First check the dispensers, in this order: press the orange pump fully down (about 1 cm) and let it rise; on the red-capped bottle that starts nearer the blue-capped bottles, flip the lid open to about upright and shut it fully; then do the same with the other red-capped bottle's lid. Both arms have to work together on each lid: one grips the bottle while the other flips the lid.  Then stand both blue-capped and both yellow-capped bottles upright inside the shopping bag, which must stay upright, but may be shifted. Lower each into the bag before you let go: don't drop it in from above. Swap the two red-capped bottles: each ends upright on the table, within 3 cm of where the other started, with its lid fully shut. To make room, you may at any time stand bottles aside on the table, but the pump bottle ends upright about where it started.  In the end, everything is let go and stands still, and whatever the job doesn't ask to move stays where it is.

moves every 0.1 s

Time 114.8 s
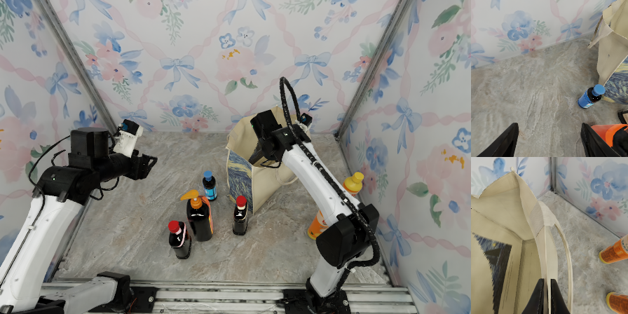C550 R550645379550563559573506432006 L432635361529559575593502463065

R516506519494476497495
R514506521494472496495
R510506521495470496496
R506506520495468495496
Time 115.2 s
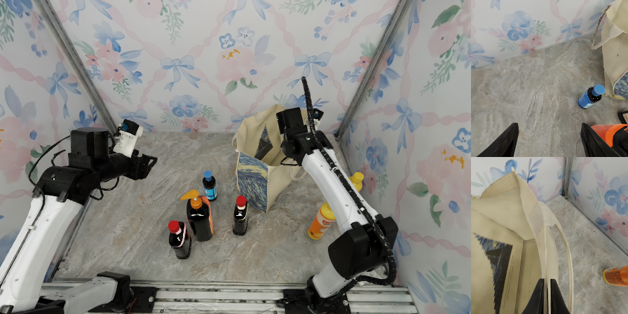C550 R559645385539563567584507446006 L432635361529559575593502463065

R504506520495466495496
R502506519495466494496
R501506517495465494496
R498506514495465494496
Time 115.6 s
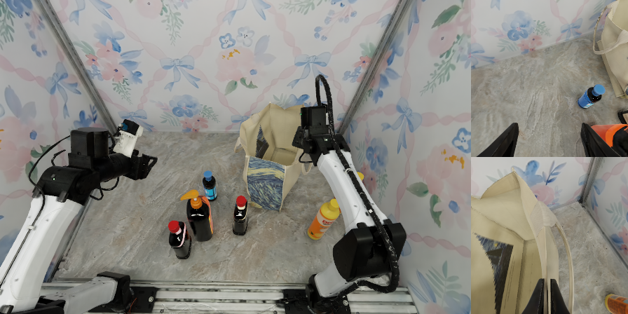C550 R564645392522563575594507467006 L432635361529559575593502463065

R497507512495465493496
R495508511496465493496
R494508511497466493496
R494508511497466493496
